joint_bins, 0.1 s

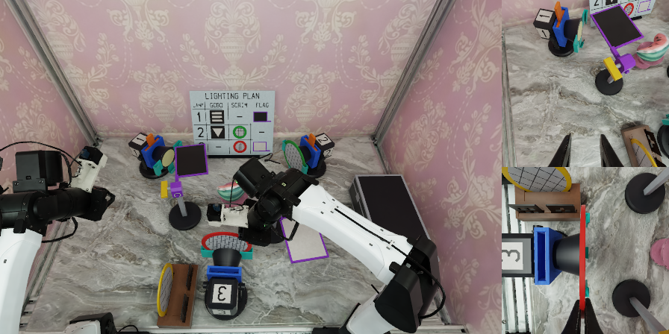R joints 46 89 85 -67 -15 -38, 206 -31 203, 2 39 -92, 100 -5 0, 4. L joints 7 62 75 -65 14 17, 269 294 283, 63 -17 -76, -26 -96 0, 27. Camera -127 -39 879, 63 -1 -77, -1 -100 1

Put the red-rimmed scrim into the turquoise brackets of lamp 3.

128 127 125 130 128 128 0 128 128 128 128 128 128 71
